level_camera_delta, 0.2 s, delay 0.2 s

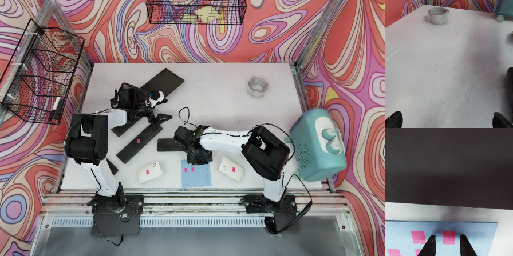R 21 927 317, 1 100 -1, 100 -1 8, 24. L -120 835 531, 90 34 27, 30 -2 -95, 86. Camera 945, -1 89 46, 100 1 0

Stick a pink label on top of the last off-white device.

R503505498500500500499 L500500500500500500501
